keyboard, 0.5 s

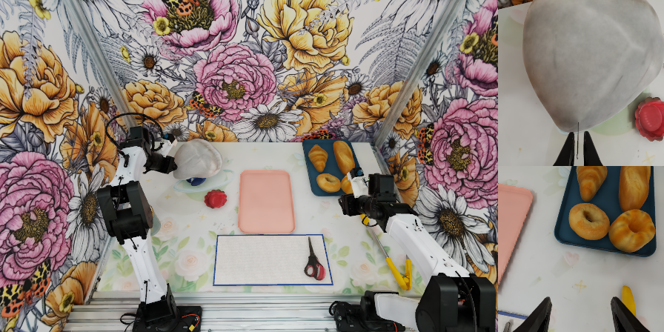R 346 746 472, -11 75 66, 99 0 17, 59. L -309 760 638, 34 83 43, 90 -15 -41, 10. Camera 886, -1 76 65, 100 1 0

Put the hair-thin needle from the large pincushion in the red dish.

L> x10
